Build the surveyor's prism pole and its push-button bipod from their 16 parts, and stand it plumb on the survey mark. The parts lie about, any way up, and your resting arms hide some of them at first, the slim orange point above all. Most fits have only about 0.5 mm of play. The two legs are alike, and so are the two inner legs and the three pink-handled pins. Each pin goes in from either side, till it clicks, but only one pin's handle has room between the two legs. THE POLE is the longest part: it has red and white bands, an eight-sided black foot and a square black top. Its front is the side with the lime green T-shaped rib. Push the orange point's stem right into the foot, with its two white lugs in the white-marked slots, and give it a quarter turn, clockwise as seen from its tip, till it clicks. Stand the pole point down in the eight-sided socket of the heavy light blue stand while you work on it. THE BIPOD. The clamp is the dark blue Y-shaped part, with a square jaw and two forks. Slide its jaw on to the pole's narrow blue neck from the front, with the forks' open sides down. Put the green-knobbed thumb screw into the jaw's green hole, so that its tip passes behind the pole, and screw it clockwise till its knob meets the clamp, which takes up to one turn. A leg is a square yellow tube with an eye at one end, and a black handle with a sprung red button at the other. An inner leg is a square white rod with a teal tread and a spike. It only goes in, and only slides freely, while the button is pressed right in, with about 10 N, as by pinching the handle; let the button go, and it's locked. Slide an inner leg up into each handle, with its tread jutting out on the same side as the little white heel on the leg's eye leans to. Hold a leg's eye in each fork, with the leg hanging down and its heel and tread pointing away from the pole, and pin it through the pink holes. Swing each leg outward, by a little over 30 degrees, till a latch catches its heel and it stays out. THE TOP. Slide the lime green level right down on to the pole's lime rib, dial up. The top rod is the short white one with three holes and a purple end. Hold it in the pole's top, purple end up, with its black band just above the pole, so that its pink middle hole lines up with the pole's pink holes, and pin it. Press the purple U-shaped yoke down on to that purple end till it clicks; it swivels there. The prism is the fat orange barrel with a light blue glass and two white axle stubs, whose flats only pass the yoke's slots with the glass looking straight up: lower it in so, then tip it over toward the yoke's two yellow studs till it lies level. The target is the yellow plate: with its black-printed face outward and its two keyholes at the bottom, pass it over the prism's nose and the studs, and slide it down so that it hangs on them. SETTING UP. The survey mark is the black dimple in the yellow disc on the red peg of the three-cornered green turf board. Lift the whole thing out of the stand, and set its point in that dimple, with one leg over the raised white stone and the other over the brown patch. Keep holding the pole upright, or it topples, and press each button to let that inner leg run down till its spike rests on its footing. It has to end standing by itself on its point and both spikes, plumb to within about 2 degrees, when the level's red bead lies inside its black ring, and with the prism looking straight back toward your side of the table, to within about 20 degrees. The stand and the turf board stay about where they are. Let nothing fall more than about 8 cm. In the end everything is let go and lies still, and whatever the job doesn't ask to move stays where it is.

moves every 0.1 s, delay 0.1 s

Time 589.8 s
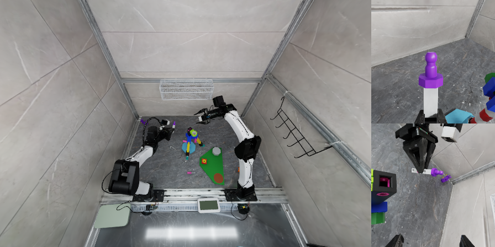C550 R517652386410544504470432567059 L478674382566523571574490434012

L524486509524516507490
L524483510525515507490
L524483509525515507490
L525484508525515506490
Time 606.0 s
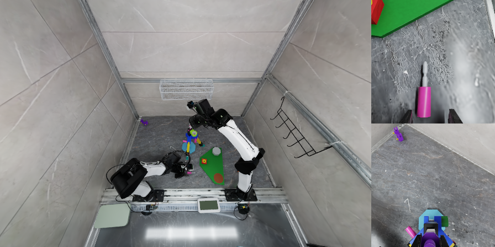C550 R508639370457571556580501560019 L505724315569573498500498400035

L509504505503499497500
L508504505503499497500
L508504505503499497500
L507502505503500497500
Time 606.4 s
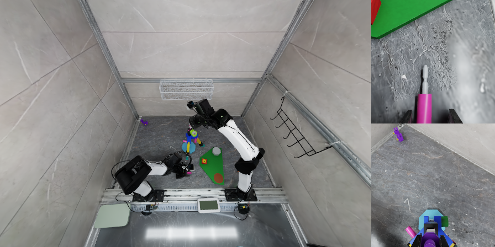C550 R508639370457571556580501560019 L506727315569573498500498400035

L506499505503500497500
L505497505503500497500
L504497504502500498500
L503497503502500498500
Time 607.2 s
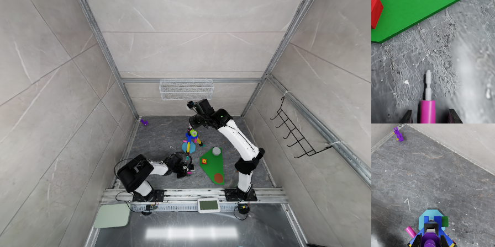C550 R508639370457571556580501560019 L508727316570571500500500400035

hold
hold
hold
L499501499500500500465
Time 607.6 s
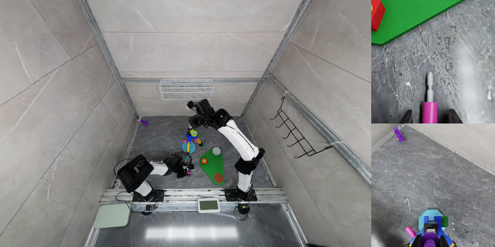C550 R508639370457571555580501560019 L508727316570571500500500400035

L499501499500500500465
L500501500500500500486
L500500500500500500488
L500500500500500500488
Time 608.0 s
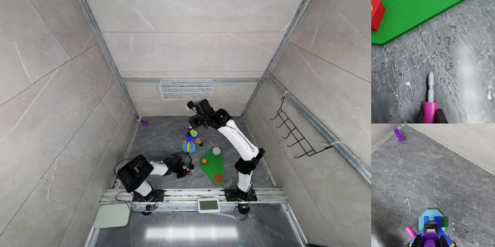C550 R508639370457571555580501560019 L508727316571571500500501400013

L499500499500500500488
L500495500
L500490500
L500478500
L501466501
L501459505506500500490
L498459507510500502490
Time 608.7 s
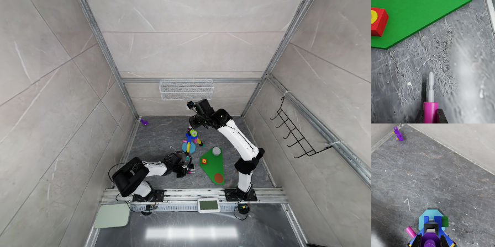C550 R508639370457571555580501560019 L508719317572570502500503400013

L492468508515499505490
L489473510519499506490
L489475514523499507490
L489473517525498507490
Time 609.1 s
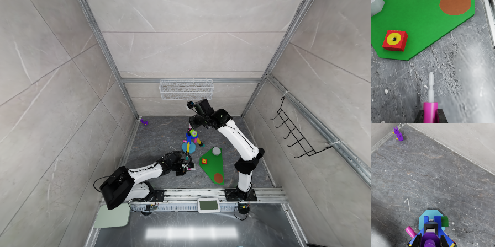C550 R508639370457571555580501560019 L506710318570571514500519402013

L490471519526498506490
L490468522527497505490
L491466523528496505490
L491464523528495505490
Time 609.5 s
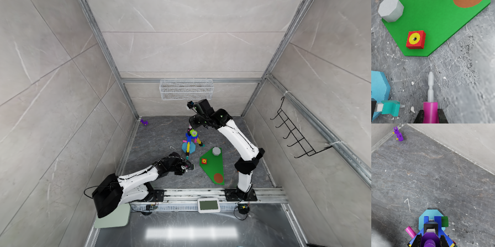C550 R508639370457571555580501560019 L504705321566570529500539408013

L490463523529494505490
L489461525529493505490
L489459525529492505490
L489458526529491505490
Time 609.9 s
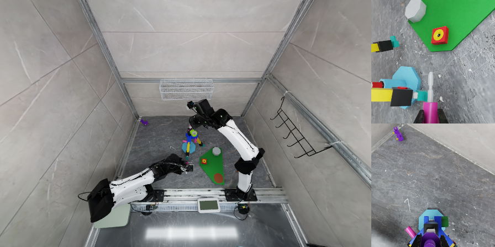C550 R508639370457571555580501560019 L501697327560563550499563422013

L489455526529490504490
L489451527529489503490
L489447528530488501490
L489444528530487501490
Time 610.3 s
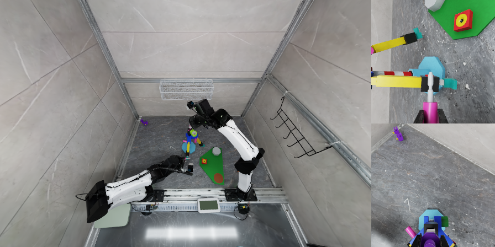C550 R508639370457571555580501560019 L497691331551554566497579438013

L489442528529486500490
L488441528529485500490
L487438528528483499490
L486436527528482499490
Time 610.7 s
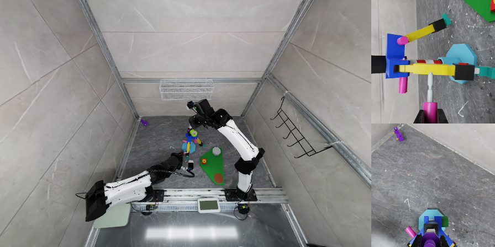C550 R508639370457571555580501560019 L494682338541539582496591458013

L486437527526481498490
L485438527525480498490
L489444529524481498490
L492449531523483497490
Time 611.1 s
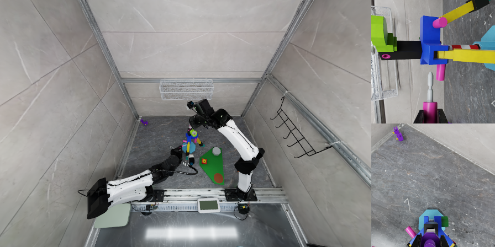C550 R508639370457571555580501560019 L492672345527523594495597478013

L495457531520486497490
L497461528518489495490
L498462524516491494490
L498464517514494493490
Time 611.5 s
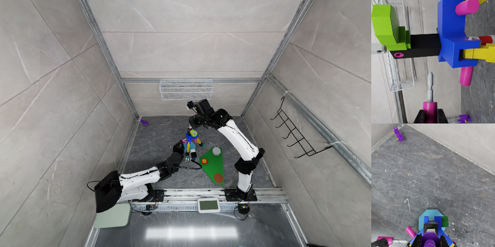C550 R508639370457571555580501560019 L493669352518512598491599489013

L499466514511495492490
L500468512510496492490
L501472512508496493490
L501475512507496494490
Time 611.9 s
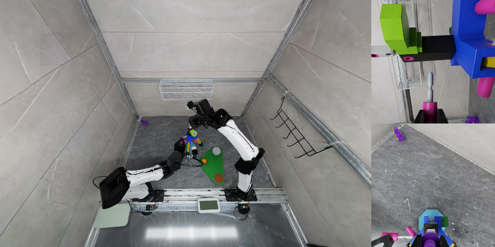C550 R508639370457571555580501560019 L494667355517507598492600495013

L500476510506496494490
L500476509506497493490
L500477509506497493490
L499478508505497493490
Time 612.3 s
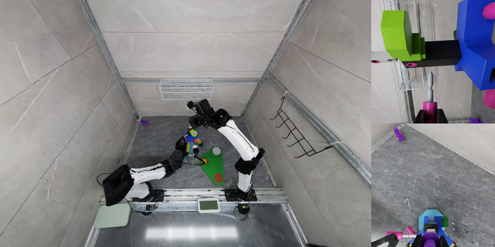C550 R508639370457571555580501560019 L496666357516505599493600497013

L499479507505497494490
L497479505505497494490
L496479505504497494490
L496480505504497494490
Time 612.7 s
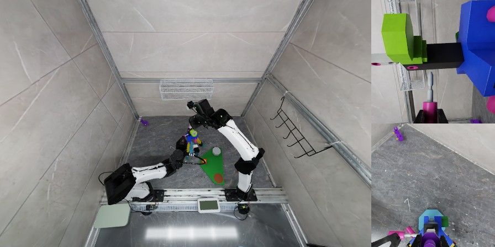C550 R508639370457571555580501560019 L496666358516504599493600497013

L496480505504497494490
L496483503503498495490
L497489502502499496490
L498494500
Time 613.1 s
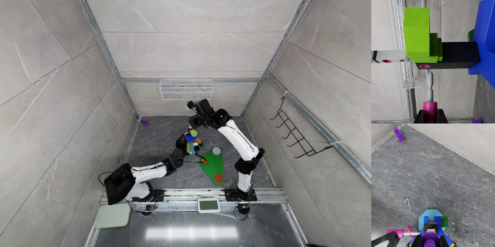C550 R508639370457571555580501560019 L496662359514501599496600499013

L498495500
L499495499
L500496499
L500498499
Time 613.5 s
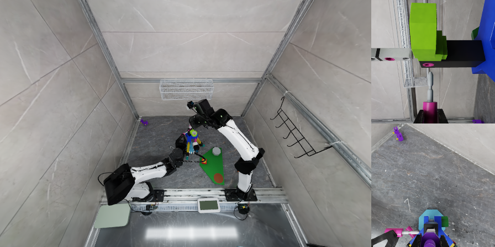C550 R508639370457571555580501560019 L495661359513500599497600500013

hold
hold
hold
R500501500501500500490
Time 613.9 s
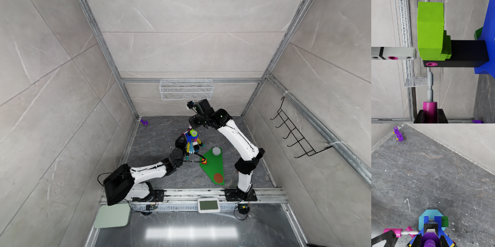C550 R508639370457571555580501560019 L495661359513500599498600500013

R499503500503500501490
R499504500505500501490
R500501500507500502490
R501489500507500504490
R502482500507500505490
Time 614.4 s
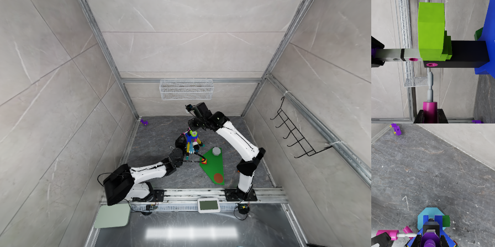C550 R507645370458572555580500560019 L495661359513500599498600500013

R502481500506500504490
R502484501506500503490
R502486501505500503490
R501488500504500503490
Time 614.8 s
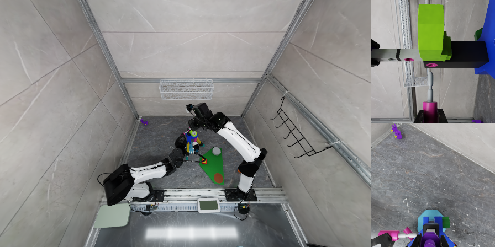C550 R507643370457570557580500560019 L495660359513500599498600500013

R501491500503500502490
R500496501
R500503500
R500506500
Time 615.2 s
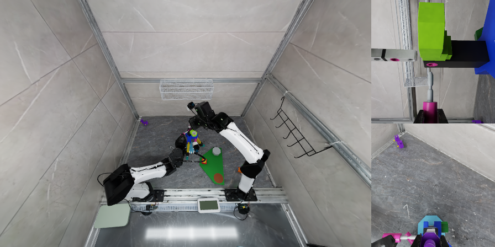C550 R508639370455566560580500560019 L495660359513500599498600500013

R500506499
R500505499
R500505499
R500505500
R500505500
R501505500
R500505500
R500504500
R500504500
R500503500
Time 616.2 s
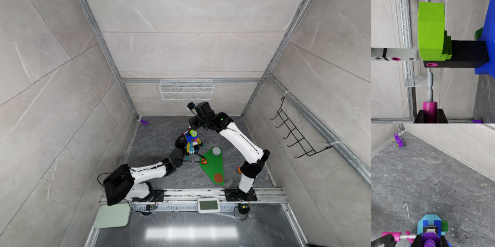C550 R508639370455567559580500560019 L495660359513500599498600500013

R499503501
R499502501
R499502501
hold
hold
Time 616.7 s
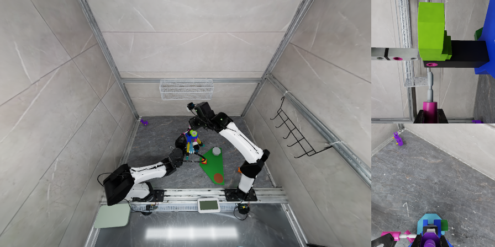C550 R508640370456568559580500560019 L495661359513500599498600500013

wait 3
R500500500
R500501500
R500502500
R500503500
R500502500
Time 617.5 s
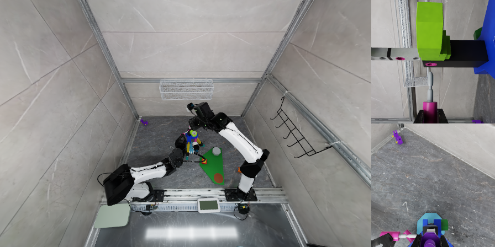C550 R507641370456568559580500560019 L495661359513500599498600500013

R501501500
R500500500
R500500500
hold
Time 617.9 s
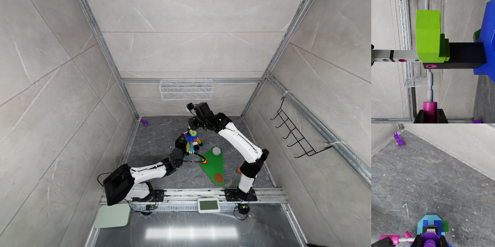C550 R507641371456567559580500560019 L495661359513500599498600500013

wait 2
R500501500
R500501500499500498490
R500502500
R499503500498500497490
R499503499
R499503500
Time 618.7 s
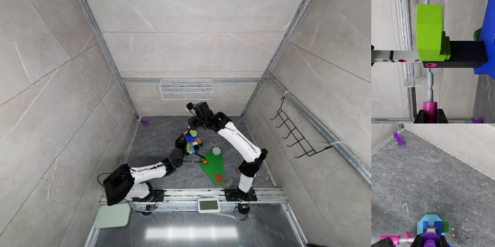C550 R506641371456568558580499560019 L495661359513500599498600500013

R500503500
R501503500
R502503500
R502503499
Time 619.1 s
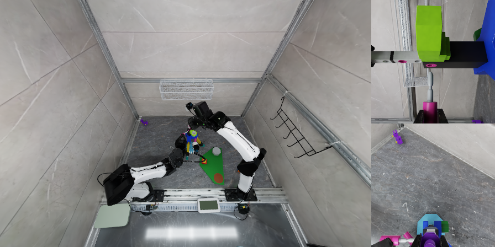C550 R506641371457569558580499560019 L495661359513500599498600500013

R502504498
R502503498
R501504497
R500504498
R500504499
R500504499
R501503499
R501503499
R501503499
R501503499
R501503499
R501503499
R501503499
R501503499
R501503499
R501503499
R501503499
R501503499
R501503499
R501503499
R501503499
R501503499
R501503499
R500500500500500500490
hold
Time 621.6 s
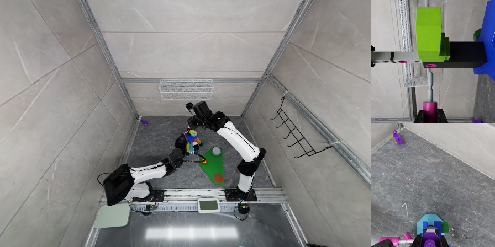C550 R506641371457568559580499560019 L495661359513500599498600500013

R500499500
R500498500
R500498500
R500496500
R500493500
R500491500
R498489502
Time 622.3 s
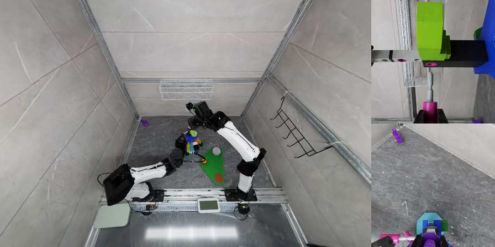C550 R507641371458570558580498560019 L495661359513500599498600500013

R498489502
R498489502502500502490
R498489502503500503490
R498489502503500503490
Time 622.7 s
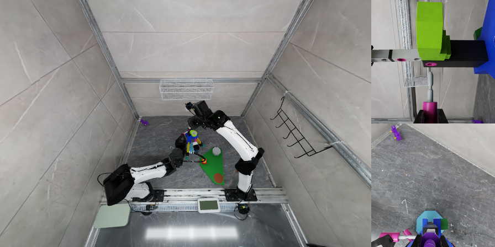C550 R507641371458571557580498560019 L495661359513500599498600500013

R498489502503500503490
R498489502503500503490
R498489502503500503490
R498490502503500503490
R498490502503500503490
R498490502503500503490
R498490502503500503490
R498490502502500503490
R498491502502500502490
R498494502
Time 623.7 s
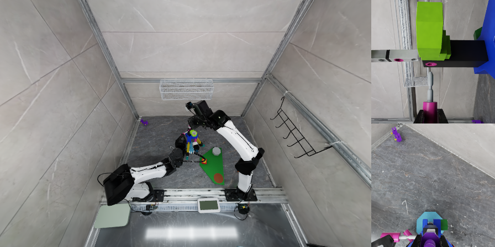C550 R507638371457569558580499560019 L495661359513500599498600500013

R499501502
R499506502
R499506502
R499506502
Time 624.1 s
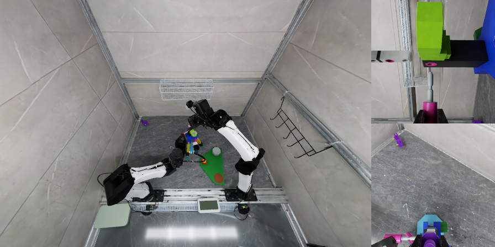C550 R507637371456568559580499560019 L495661359513500599498600500013

R499505501
R500503501
hold
hold
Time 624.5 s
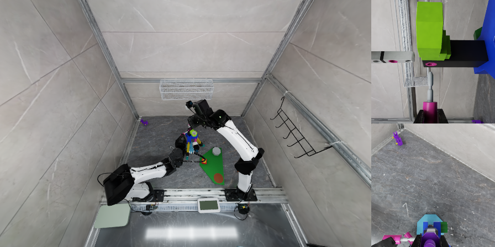C550 R506638371457569558580498561019 L495661359513500599498600500013

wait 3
R501500499
R501499499
R502500498501500501490
R503501497
R505500496
R509493492502500502490
R509494491
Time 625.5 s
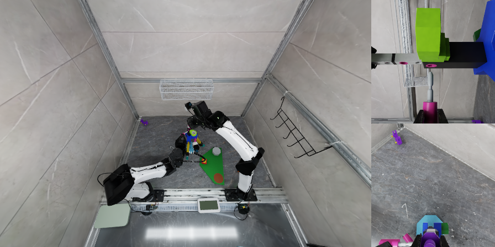C550 R506641372457568559580498561019 L495661359513500599498600500013

R508494492
R507494494
R507494494
R507495494
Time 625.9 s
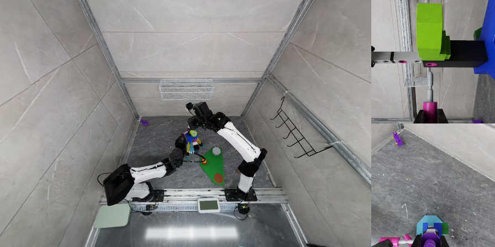C550 R506641371456568559580499561019 L495661359513500599498600500013

R507495494
R506495494
R505495495
R504495496
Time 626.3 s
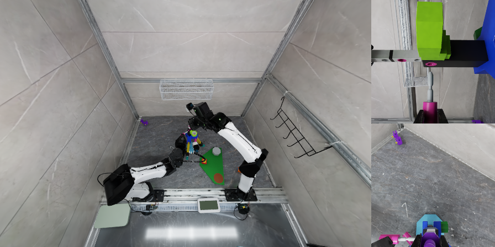C550 R507641371456568559580498561019 L495661359513500599498600500013

R503495498
R501496499
R500498500
hold
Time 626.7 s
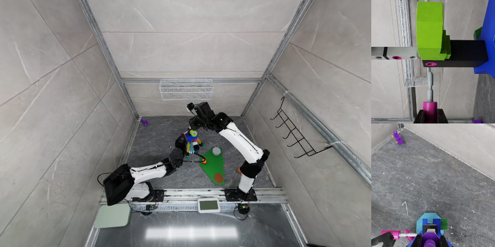C550 R508640370456568559580498561019 L495661359513500599498600500013

R499498501
R499498501
R499498501
R499498501
R499498501
R499499501
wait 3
R499499501
R499499502
R499500502
R499502501
R499504501
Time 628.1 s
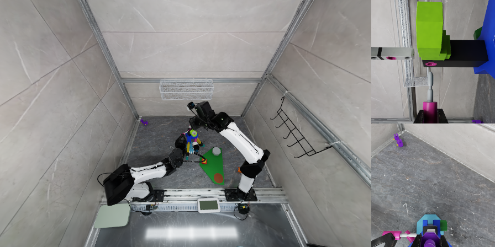C550 R508638370456567560580499561019 L495661359513500599498600500013

R499504501
R499504501
R499504501
R499504501
R499503501
hold
